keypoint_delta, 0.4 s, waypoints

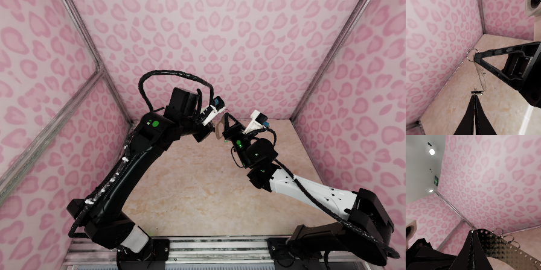R 89 402 426, -36 -30 88, 51 73 45, 2. L 20 416 400, 53 59 61, 56 29 -78, 2. Camera 800, -1 77 64, 100 1 0

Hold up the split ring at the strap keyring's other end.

R489502491478503488472496487 L502492509516468513521470506
